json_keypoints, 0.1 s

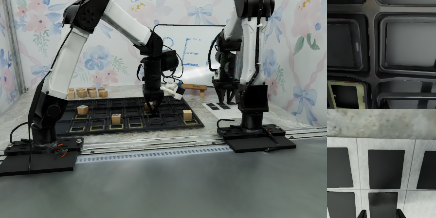R 289 -330 28, 1 0 -100, 9 -100 1, 31. L 212 -24 32, 9 -2 -100, -100 -1 -9, 5. Camera -756 90 373, 93 -15 -32, -16 -99 0
{"right": {"points": [287.2, -329.0, 147.5, 286.4, -304.4, 27.4, 291.1, -354.8, 27.7]}, "left": {"points": [201.9, -21.8, 151.9, 199.7, -24.4, 31.3, 224.5, -24.2, 33.4]}}

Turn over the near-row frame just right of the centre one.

{"right": {"points": [284.6, -327.8, 146.8, 282.5, -302.8, 26.7, 287.4, -354.3, 27.0]}, "left": {"points": [201.9, -19.4, 147.6, 201.0, -18.7, 27.2, 221.0, -18.7, 28.7]}}
